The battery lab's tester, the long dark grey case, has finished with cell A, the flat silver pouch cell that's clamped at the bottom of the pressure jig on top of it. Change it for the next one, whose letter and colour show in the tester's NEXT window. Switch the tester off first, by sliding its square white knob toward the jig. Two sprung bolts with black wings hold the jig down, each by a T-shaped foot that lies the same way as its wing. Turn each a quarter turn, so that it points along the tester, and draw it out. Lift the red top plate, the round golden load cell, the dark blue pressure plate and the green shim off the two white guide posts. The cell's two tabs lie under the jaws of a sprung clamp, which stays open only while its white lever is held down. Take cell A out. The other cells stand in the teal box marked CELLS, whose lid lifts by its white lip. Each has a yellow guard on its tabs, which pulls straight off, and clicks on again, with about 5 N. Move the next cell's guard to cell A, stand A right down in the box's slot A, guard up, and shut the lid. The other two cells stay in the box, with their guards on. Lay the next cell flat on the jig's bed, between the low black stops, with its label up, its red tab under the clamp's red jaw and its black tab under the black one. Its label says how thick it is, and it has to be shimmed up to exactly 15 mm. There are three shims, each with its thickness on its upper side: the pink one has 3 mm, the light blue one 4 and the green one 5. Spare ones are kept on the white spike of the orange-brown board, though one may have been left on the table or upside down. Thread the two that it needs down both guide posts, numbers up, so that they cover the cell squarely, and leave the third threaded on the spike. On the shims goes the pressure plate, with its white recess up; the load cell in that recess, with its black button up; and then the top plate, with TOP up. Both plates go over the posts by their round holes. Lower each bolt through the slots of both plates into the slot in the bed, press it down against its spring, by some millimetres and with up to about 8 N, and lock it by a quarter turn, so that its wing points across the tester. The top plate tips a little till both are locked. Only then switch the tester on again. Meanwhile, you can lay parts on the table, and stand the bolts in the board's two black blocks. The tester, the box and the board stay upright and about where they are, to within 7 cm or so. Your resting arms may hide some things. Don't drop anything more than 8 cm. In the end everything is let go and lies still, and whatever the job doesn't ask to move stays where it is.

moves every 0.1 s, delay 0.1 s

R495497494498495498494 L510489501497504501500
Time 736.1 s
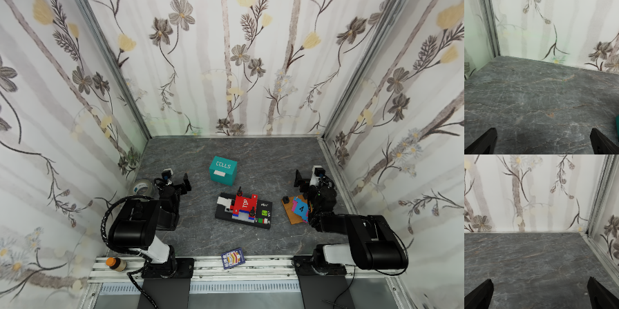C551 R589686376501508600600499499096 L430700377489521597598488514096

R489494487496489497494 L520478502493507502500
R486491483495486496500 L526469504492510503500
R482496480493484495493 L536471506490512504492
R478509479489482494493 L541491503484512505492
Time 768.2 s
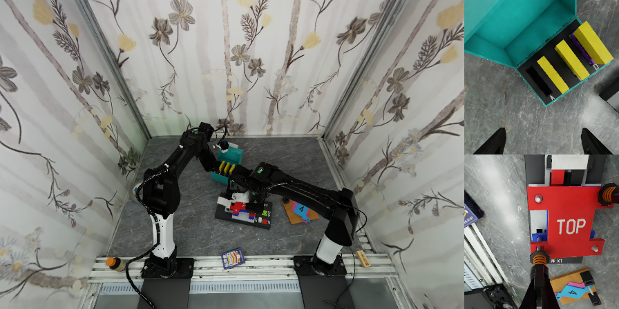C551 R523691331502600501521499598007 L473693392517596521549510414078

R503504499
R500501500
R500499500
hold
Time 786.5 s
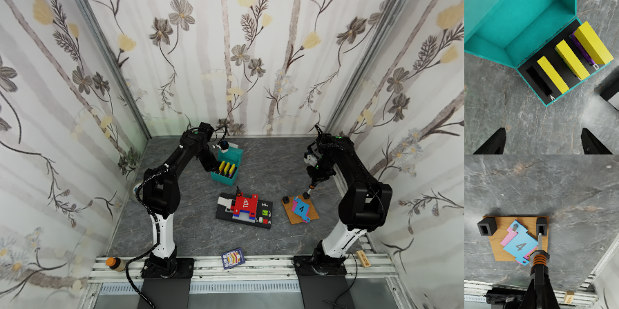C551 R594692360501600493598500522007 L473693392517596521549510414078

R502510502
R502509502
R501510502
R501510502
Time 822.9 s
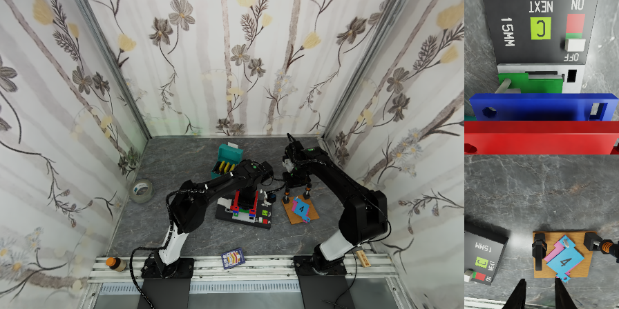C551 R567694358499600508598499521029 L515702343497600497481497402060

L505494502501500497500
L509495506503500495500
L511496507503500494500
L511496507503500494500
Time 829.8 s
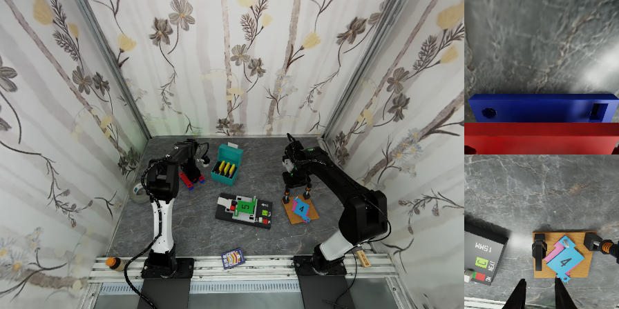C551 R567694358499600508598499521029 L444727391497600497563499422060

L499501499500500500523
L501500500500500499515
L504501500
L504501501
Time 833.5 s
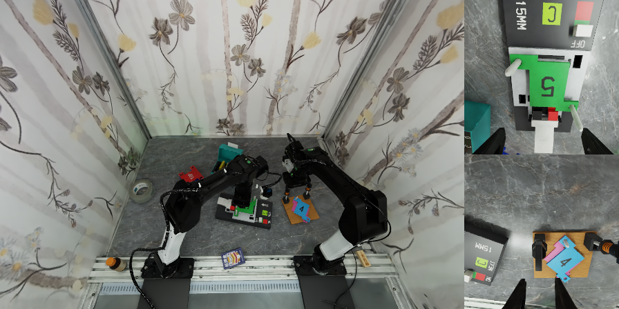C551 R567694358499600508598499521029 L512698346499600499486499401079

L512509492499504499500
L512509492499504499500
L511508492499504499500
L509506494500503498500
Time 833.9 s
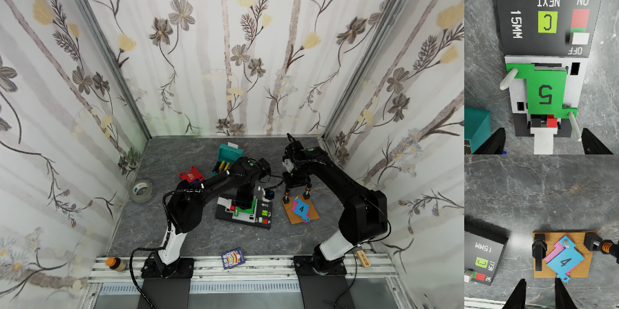C551 R567694358499600508598499521029 L514700345499600498483498401079

L507504495
L505503496
L505501496
L505500496
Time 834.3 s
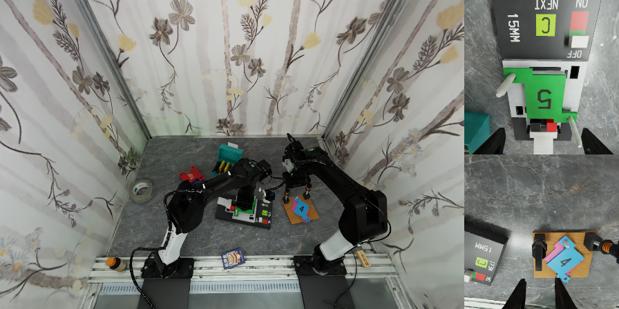C551 R567694358499600508598499521029 L515701345499600499483499401079

L505500496
L504500496
L503499497
L502498499
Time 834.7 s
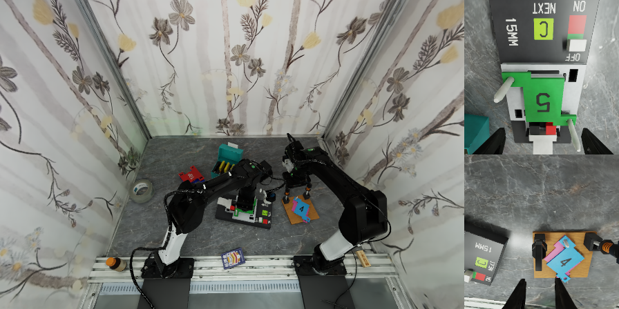C551 R567694358499600508598499521029 L515702344500600498482498402079

L501497500
L500497500
L500497500
L500497500
L500497500
L500497500
L500497500
L500497500
L500497500
L501508501
L501517502
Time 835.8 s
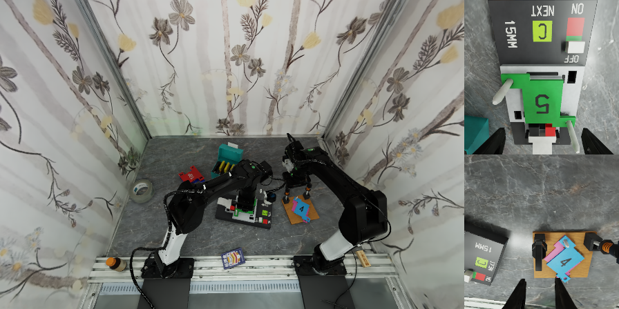C551 R567694358499600508598499521029 L516702344500600498482498402079

L502522502
L502522502
L503520503
L502520503
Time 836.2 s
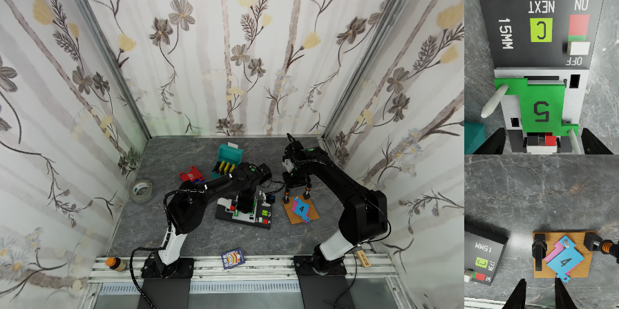C551 R567694358499600508598499521029 L516706344501600498482498402079

L502517502500500501500
L501516502
L500517501
L498519500
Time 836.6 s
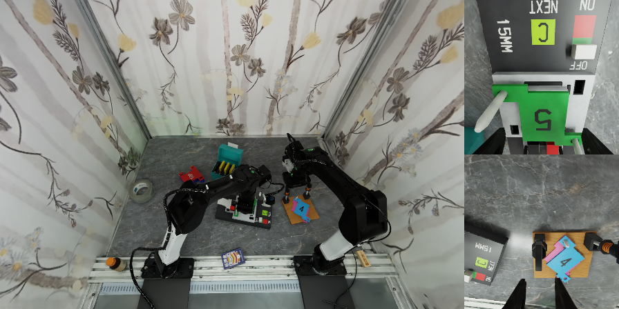C551 R567694358499600508598499521029 L516709344502600499481499402079

L498518500
L499515501
L499513501
L499511501
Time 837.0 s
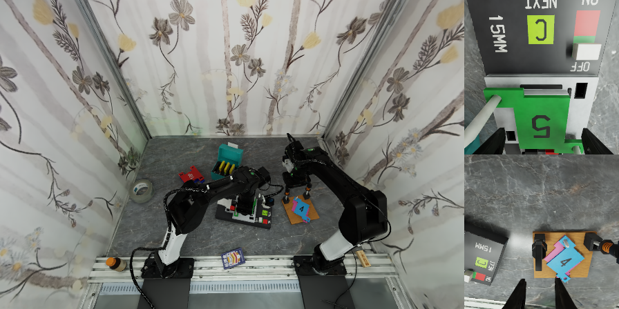C551 R567694358499600508598499521029 L516711344502600499481499402079

L498511500
L498510500
L498510500
L498509500499500502494
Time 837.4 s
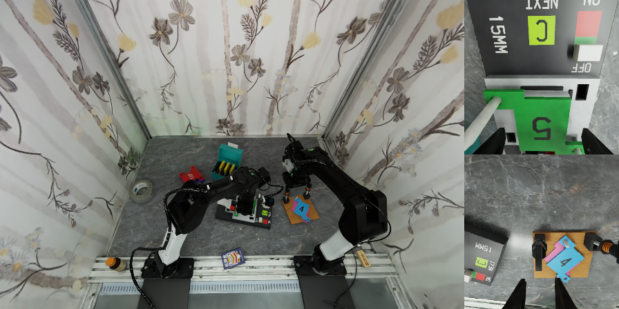C551 R567694358499600508598499521029 L516712344502600499481499402079

L498509501499500502494
L498508500499500502488
L499506500499500502488
L499502501500500501488
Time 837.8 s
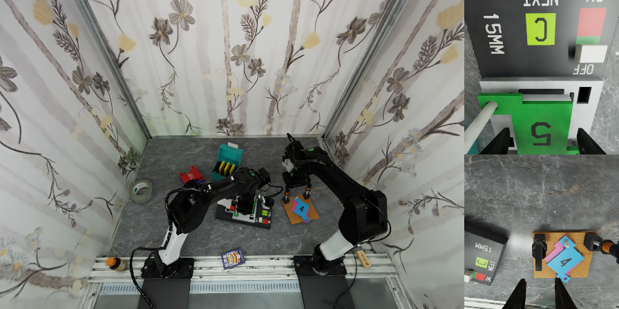C551 R567694358499600508598499521029 L516714343500600498481498402064

L499500501500500501488
L500498501500500500488
L499498500500500500488
L499498499499500500488
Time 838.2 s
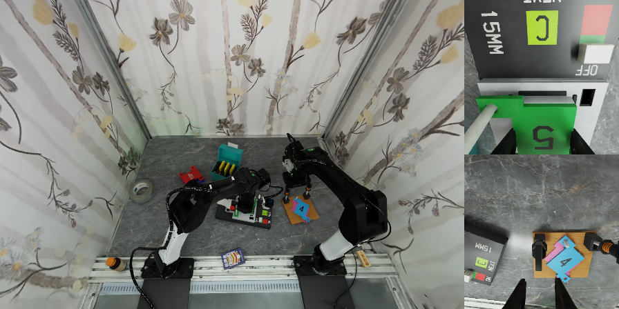C551 R567694358499600508598499521029 L516714344500600499481499402054

L499498499499500500494
L499498499499500500494
L499498499499500500494
L499498499500500500504
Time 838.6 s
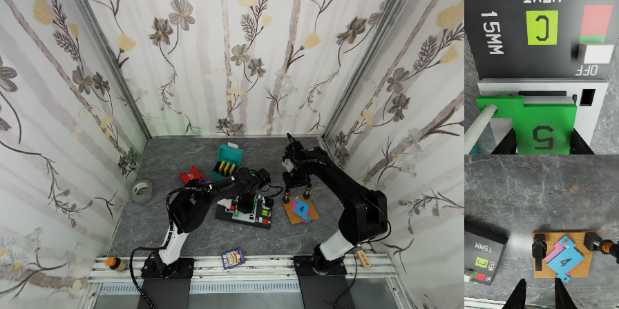C551 R567694358499600508598499521029 L516714344500600499481499402054

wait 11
L500490500
L501481500
L501470501
L501464501
L494461502500498500500
L488460503500497499500
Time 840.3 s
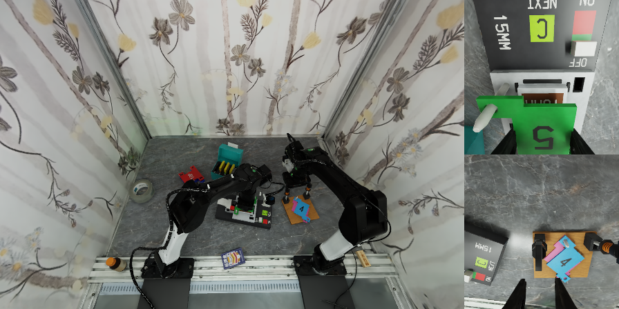C551 R567694358499600508598499521029 L516706344499600498481497402054

L474469506501494499500
L461477508501492499500
L455486512501491499500
L456495515502491499500
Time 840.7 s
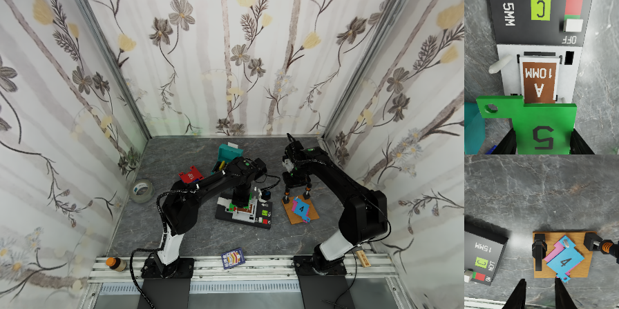C551 R567694358499600508598499521029 L505698344498600496488496401054

L461500516503492498500
L463503517504492498500
L466505521505492497500
L467506525506493497500
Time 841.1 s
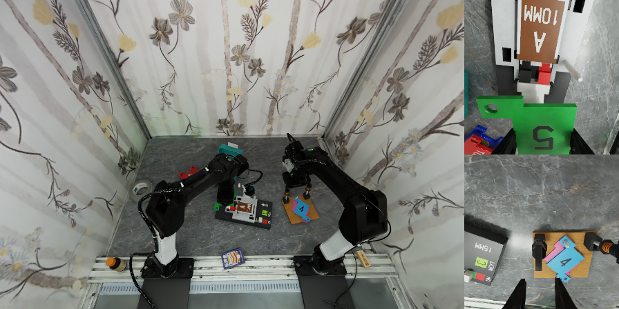C551 R567694358499600508598499521029 L491698346496600494497493400054

L467508526507493497500
L468513528507493497500
L469517529507493497500
L470519531508493498500
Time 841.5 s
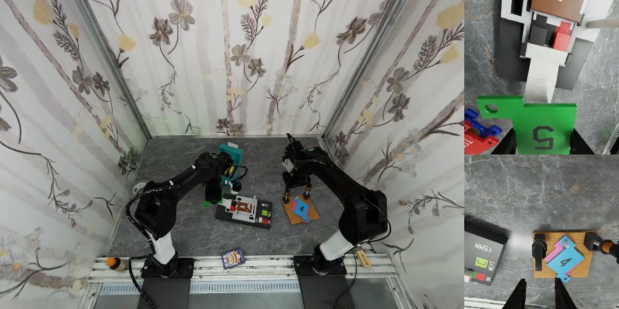C551 R567694358499600508598499521029 L478701350497600493507493400054

L476527531508493498500
L481532531508493498500
L485536531508493499500
L492528527508495499500
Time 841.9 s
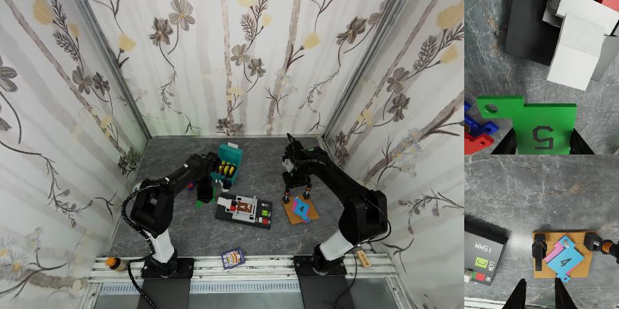C551 R567694358499600508598499521029 L468709355499600494516494401054

L497531523507496500500
L500531520506496500500
L500533519505495501500
L500531518505495501500
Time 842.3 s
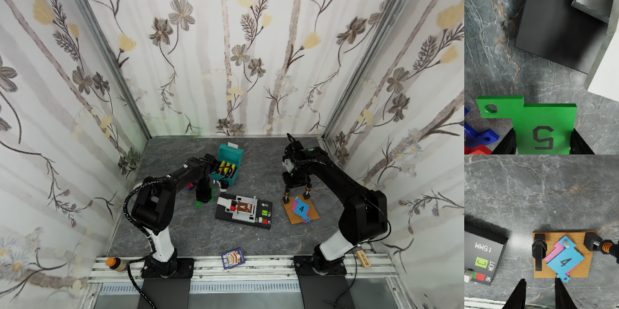C551 R567694358499600508598499521029 L467717357499600495519495402054

L500527517505494501500
L500522516506495500500
L500518515505495500500
L499518513505496501500
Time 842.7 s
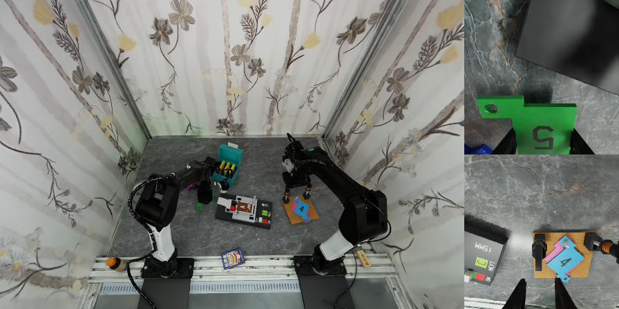C551 R567694358499600508598499521029 L467721358499600496520496402054

L499518513504496501500
L498519511504496501500
L498520511504497501500
L498517511504497501500
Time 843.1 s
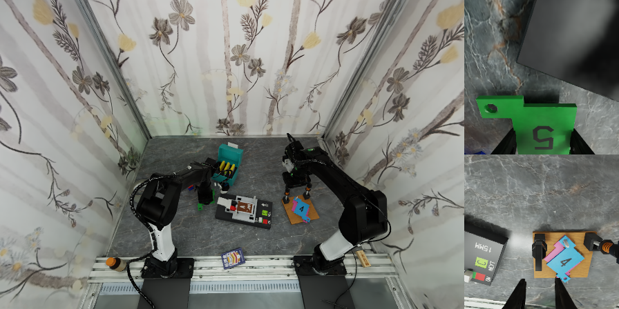C551 R567694358499600508598499521029 L467724358499600497522497402054

L498514512504497501500
L499511512504497501500
L498510511503497501500
L498510510503497501500
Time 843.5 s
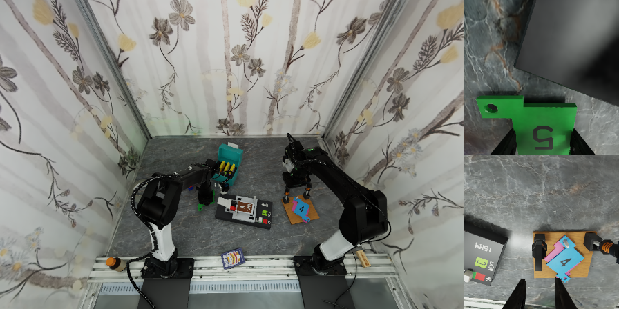C551 R567694358499600508598499521029 L467725359499600497522498402054

L498510510503497501500
L498508509503498501500
L498505506502498500500
L499502504
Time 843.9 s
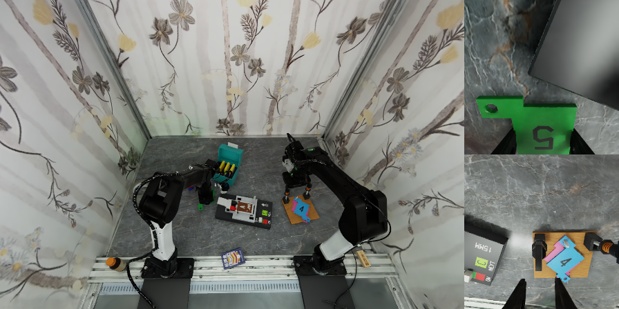C551 R567694358499600508598499521029 L467727361499600499523499403054

hold
hold
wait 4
L500501500500500500517
L500501500500500500517
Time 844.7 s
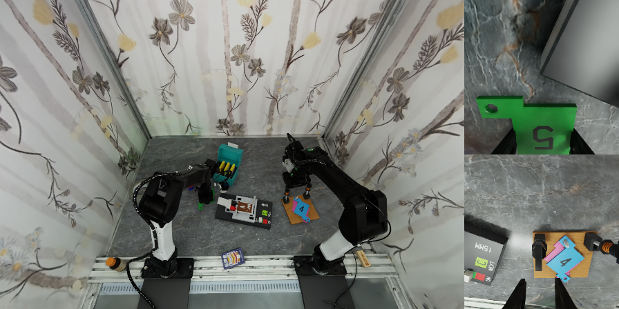C551 R567694358499600508598499521029 L467728361499600500524500403058

L500500499500500500512
L500499498
L500499498
L500499498
L501485499500499500500
L502471500501498499500
L504458504503491497494
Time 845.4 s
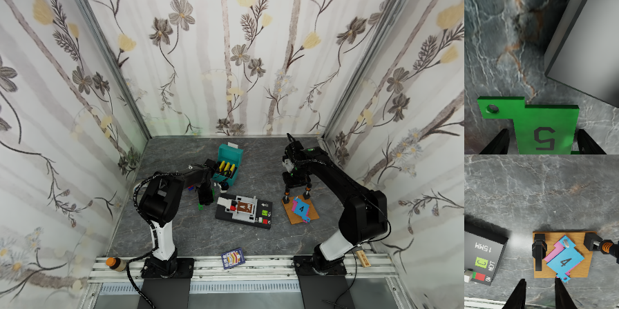C551 R567694358499600508598499521029 L466728361498600498525499403070

L507445510507484494494
L512442515509479491488
L515444515508477490489
L519450518507476489488
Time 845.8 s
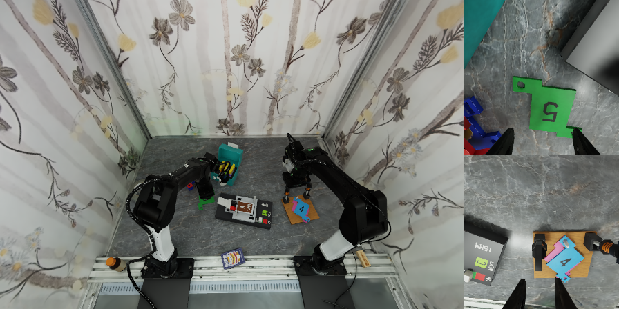C551 R567694358499600508598499521029 L468714365503600507541505409055

L521454519507475488490
L524455522507475488488
L527456524508475488490
L531458527509475488488
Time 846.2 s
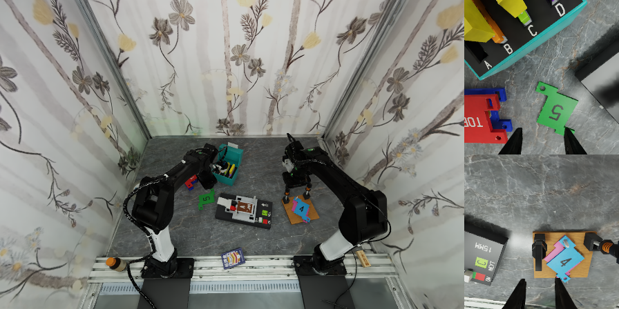C551 R567694358499600508598499521029 L471704371507599513560506421042

L533464528508476488491
L532472529507475488488
L531477530506476489492
L523483522505482492500
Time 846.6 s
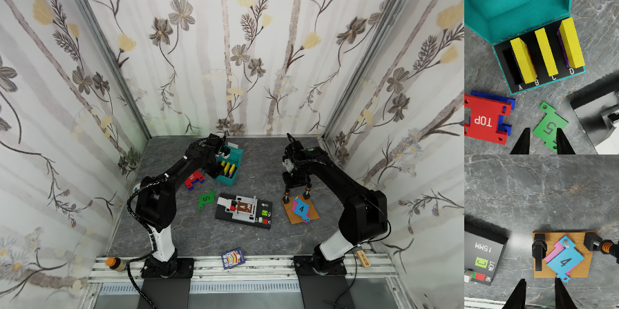C551 R567694358499600508598499521029 L480694381513596525580504440024

L522483523506484493500
L520484522506485494500
L521484524507486494500
L519486520507489495500
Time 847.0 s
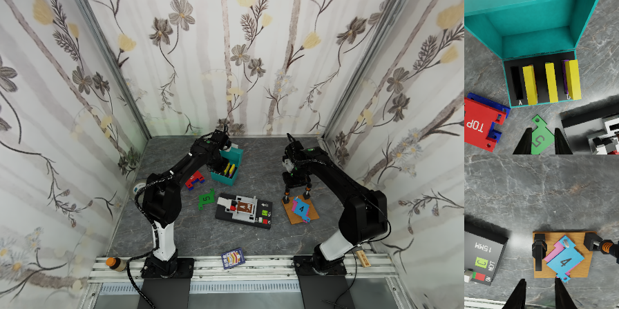C551 R567694358499600508598499521029 L485693385514595529588502452024

L516491516506491495500
L514494515506492496500
L513495516507494496500
L514495516507495496500
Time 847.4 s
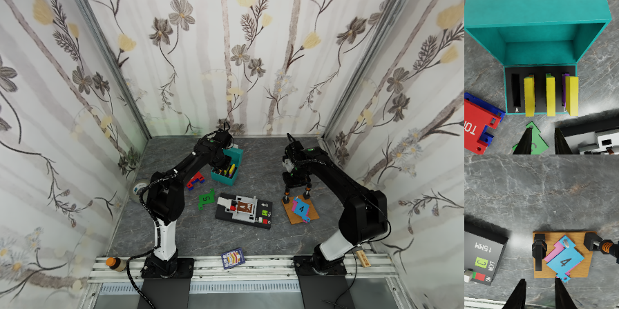C551 R567694358499600508598499521029 L487694388513594531592500462024

L514495515508496496500
L514496514507496496500
L514498513507496497500
L511499510505498498500
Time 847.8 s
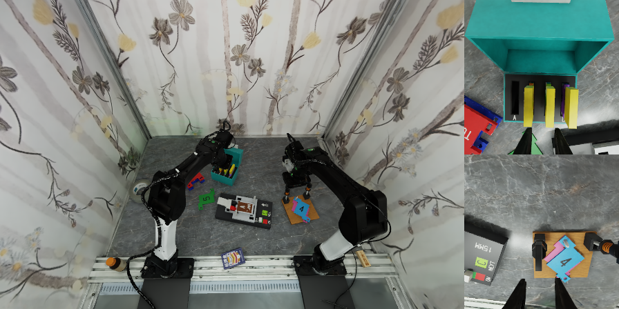C551 R567694358499600508598499521029 L489694391514593535594499467024

L510499508504499498500
L508497506504500499500
L507496506504500499500
L507496505504501499500
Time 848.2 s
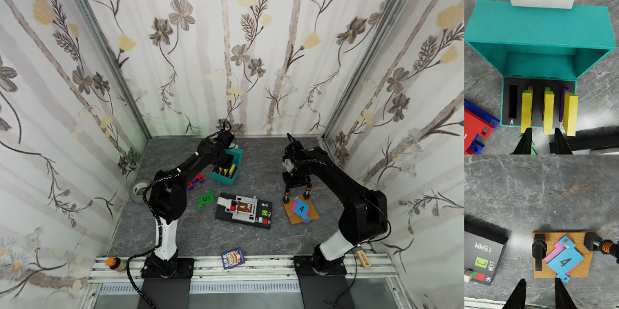C551 R567694358499600508598499521029 L490695391514592536595498468024

L507496505504501499500
L507497504503501499500
L505498503
L502498502
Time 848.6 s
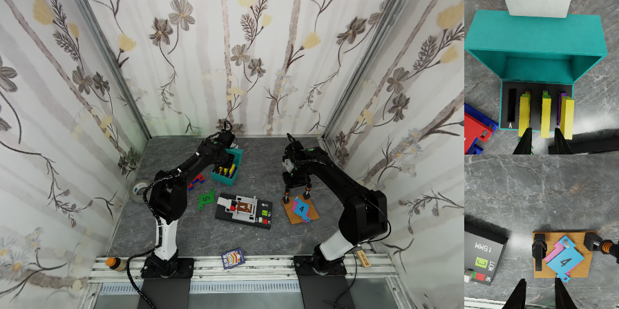C551 R567694358499600508598499521029 L491694392515591538595498467024

hold
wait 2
L502506502500502500500
L504511504499504501500
L505514505499505501500
